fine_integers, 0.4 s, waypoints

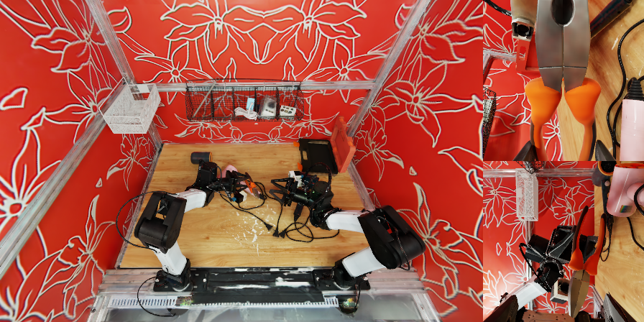R 299 -58 198, 41 91 -1, -2 -1 -100, 69. L 357 52 155, 31 -91 -27, -34 16 -93, 48. Camera -137 68 877, 65 0 -76, -1 -100 -1
29935,-5812,19752,-15558,3465,-3122,6949,35700,5218,15549,-7338,23735,-18772,4849

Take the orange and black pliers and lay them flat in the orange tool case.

29935,-5812,19753,-15558,3465,-3122,7016,37261,2801,19498,-2595,22385,-21046,487
